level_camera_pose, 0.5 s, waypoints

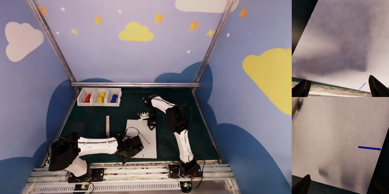R 64 862 487, -2 97 -24, 2 24 97, 95. L -66 863 261, 19 97 13, 80 -23 55, 95. Camera 891, 2 74 67, 100 -3 0
R516715372498597476502524597095 L483716315519597513580477555095

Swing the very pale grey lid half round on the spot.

R521716366496596474519527595096 L477716322517597517575476562096
